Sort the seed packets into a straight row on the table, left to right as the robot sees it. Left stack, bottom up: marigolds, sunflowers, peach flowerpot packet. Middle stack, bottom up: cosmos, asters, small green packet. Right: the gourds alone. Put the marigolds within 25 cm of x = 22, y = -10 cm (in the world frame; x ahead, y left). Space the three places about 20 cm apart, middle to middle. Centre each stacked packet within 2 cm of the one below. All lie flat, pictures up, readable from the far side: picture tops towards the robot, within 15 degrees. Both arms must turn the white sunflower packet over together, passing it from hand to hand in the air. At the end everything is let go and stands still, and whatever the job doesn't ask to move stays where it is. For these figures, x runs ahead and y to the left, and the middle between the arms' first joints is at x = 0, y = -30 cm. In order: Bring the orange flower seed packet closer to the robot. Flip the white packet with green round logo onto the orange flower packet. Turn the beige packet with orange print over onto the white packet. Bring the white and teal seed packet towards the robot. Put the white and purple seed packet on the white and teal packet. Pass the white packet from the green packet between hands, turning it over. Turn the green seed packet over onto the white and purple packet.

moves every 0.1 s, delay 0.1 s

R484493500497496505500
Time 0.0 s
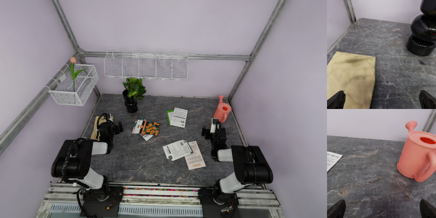C550 R588696379512531594599492490093 L420698384480539590598502520092

R469486501494492509500
R444479503488485519483
R428475504483480527483
R418490501472477533471
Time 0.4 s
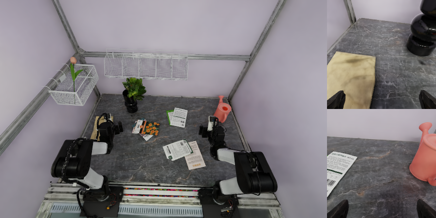C550 R571687383491537592599508506072 L420698384480539590598502520092

R413507494462475536479
R411521489454476536470
R410529486449477536480
R411533483447480533483
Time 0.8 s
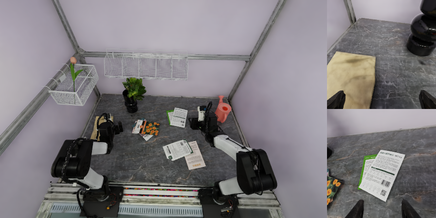C550 R547687386458555573589541520038 L420698384480539590598502520092

R412532482446482531492
R415532483448485527500
R417532484450488523500
R430531484457491517500
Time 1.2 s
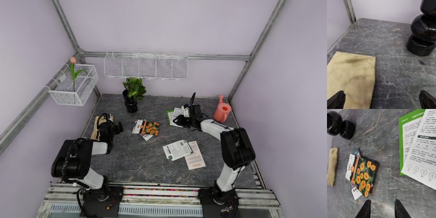C550 R520699386432565534570571506030 L420698384480539590598502520092

R441528485465494513500
R465516487477497508500
R483505491486499505500
R494497494492500504500
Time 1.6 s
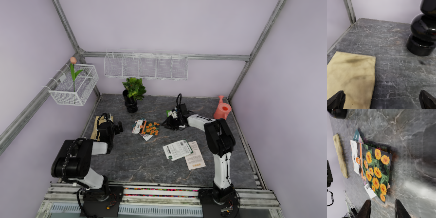C550 R506707383424564513563577489030 L420698384480539590598502520092

R497495498496500503500
R498496499497499502500
R498496500
R498497500
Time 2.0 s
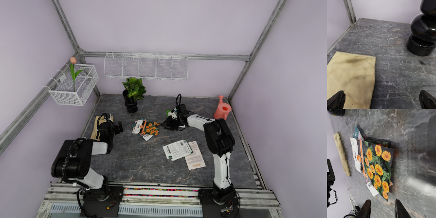C550 R506706382423563512562578488030 L420698384480539590598502520092

hold
R500504498
R501504499
R500503500
